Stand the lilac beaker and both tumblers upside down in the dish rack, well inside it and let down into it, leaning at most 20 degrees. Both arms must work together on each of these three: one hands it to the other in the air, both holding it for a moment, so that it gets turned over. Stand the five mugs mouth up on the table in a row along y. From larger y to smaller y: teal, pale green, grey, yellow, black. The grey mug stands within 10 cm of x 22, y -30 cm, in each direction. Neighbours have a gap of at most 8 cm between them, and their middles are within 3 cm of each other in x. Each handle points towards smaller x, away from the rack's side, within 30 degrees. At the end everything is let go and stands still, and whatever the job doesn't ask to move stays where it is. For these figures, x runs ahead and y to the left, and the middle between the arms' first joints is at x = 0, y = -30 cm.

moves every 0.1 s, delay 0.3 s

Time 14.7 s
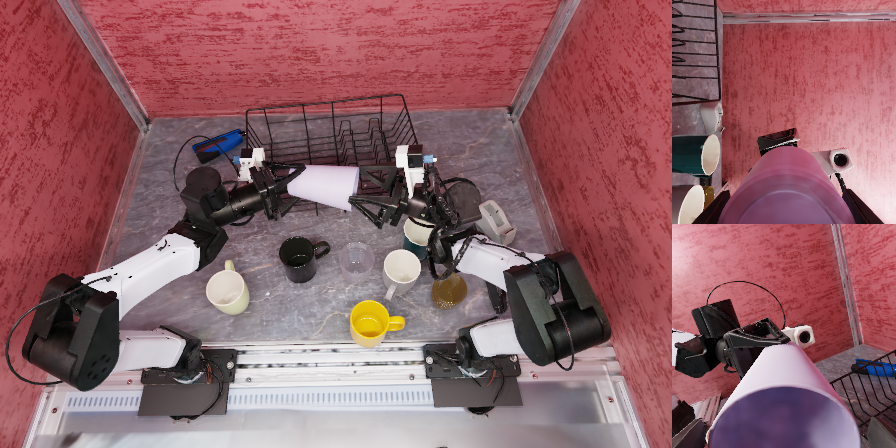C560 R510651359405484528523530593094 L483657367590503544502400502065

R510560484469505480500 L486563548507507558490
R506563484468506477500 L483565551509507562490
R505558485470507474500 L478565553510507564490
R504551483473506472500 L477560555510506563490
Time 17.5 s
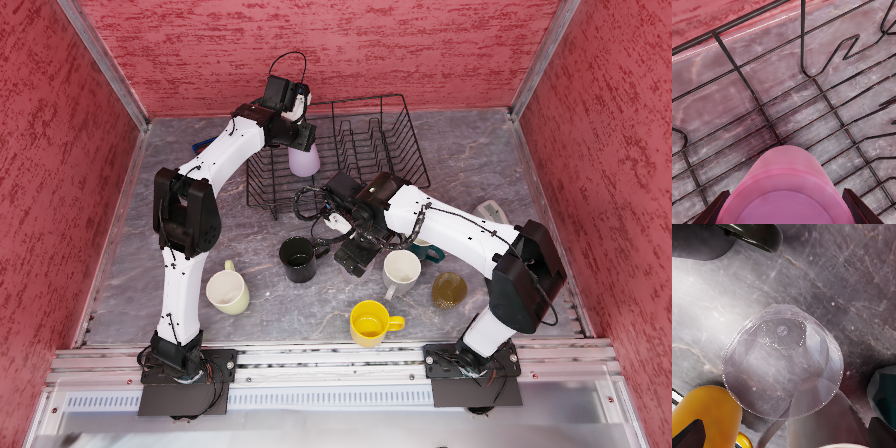C560 R511693341495600507565498576094 L475691426524579557593499462065

R504506492495499497500 L499505499
R503504494497499498500 L499505499
R502502496 L499505499
R501501497 L499505499
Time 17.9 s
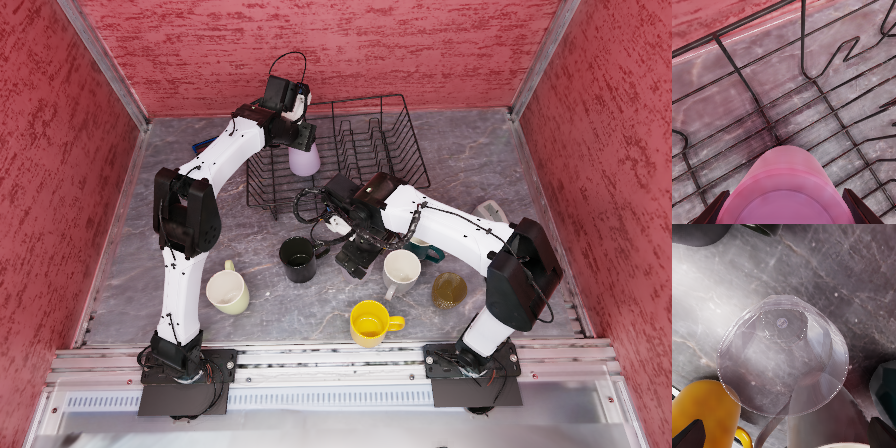C560 R513695340499600504564498577094 L476691426524578557593499462065

R500501498 L499505499
R500501498 L499505499
L499505499
L499505499
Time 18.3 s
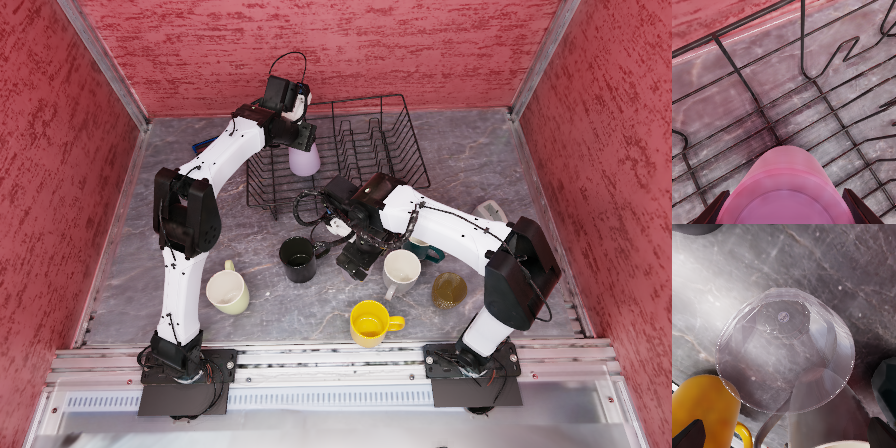C560 R513695339501600502564498577094 L476691426524578557592499462065

L499505498
L499504498
L499505498
L499505498
L499505498
